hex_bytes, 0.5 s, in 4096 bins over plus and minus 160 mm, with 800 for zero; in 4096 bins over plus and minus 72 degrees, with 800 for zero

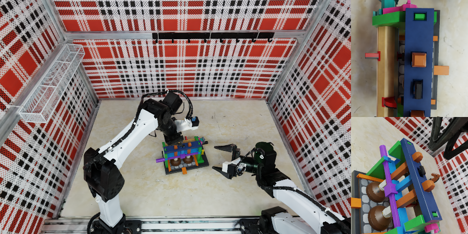R 170 697 354, -92 21 32, 9 -69 72, 78. L 12 668 430, 37 92 12, 24 3 -97, 42. Camera 886, 0 77 64, 100 0 0

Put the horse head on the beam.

8008008008008008002086DC19C7EF8C18D4696896
